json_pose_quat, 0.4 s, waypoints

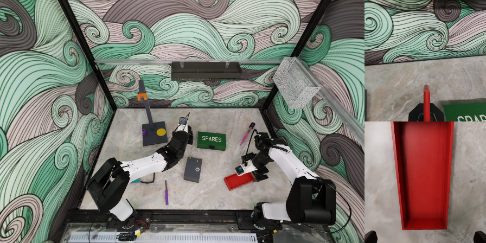R 207 -292 82, -4 13 -99, 94 33 1, 93. L 388 34 222, 95 -22 -22, -21 -98 6, 5. Camera -123 49 879, 64 1 -77, 0 -100 0
{"right": {"position": [0.207, -0.292, 0.082], "rotation": [0.055, -0.578, -0.813, -0.042], "gripper": 0.093}, "left": {"position": [0.388, 0.034, 0.222], "rotation": [0.089, 0.778, -0.062, 0.618], "gripper": 0.005}}

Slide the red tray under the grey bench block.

{"right": {"position": [0.203, -0.293, 0.082], "rotation": [0.053, -0.575, -0.816, -0.039]}, "left": {"position": [0.424, 0.098, 0.177], "rotation": [-0.013, 0.807, 0.015, 0.591], "gripper": 0.000}}
